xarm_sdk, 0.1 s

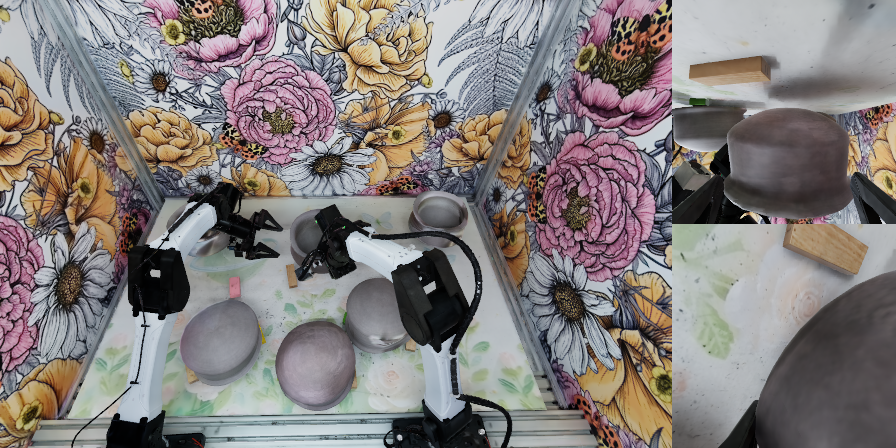R 418 -91 77, 36 15 -92, 82 41 39, 43. L 486 65 105, -6 -84 -54, 100 -6 -1, 93. Camera -121 -67 862, 66 -4 -75, -6 -100 0
right.set_servo_cartesian([417.5, -91.3, 76.7, 157.2, 1.2, 116.2])
right.set_gripper_position(389)
left.set_servo_cartesian([486.2, 64.8, 105.2, -179.1, 57.2, 87.1])
left.set_gripper_position(850)

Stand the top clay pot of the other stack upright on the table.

right.set_servo_cartesian([412.0, -88.7, 52.0, 159.7, 0.4, 117.8])
right.set_gripper_position(351)
left.set_servo_cartesian([486.1, 64.8, 105.2, -179.1, 57.2, 87.2])
